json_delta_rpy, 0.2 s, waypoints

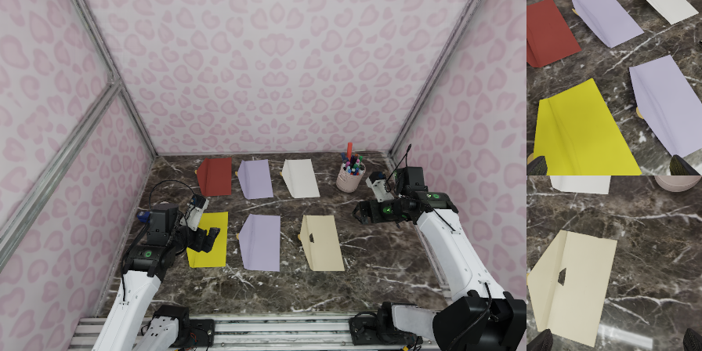R 299 -280 193, 44 24 -87, 21 -97 -16, 90. L 256 235 198, 67 -33 -67, -44 -90 1, 89. Camera -114 55 890, 63 0 -77, -1 -100 0

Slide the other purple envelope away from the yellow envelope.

{"left": {"position": {"x": 1.1, "y": 3.2, "z": -1.0}, "rotation": {"roll": 0.6, "pitch": 0.4, "yaw": 0.7}, "grip": 1.00}}
